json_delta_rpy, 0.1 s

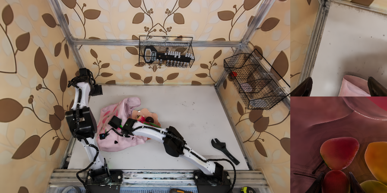R 216 286 32, -4 54 -84, 95 29 14, 37. L 478 429 188, 44 11 -89, 25 -97 0, 86. Camera -140 83 917, 63 -1 -77, 0 -100 1

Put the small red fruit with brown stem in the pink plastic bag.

{"right": {"position": {"x": -0.4, "y": 0.4, "z": 0.2}, "grip": 0.35}, "left": {"grip": 0.93}}
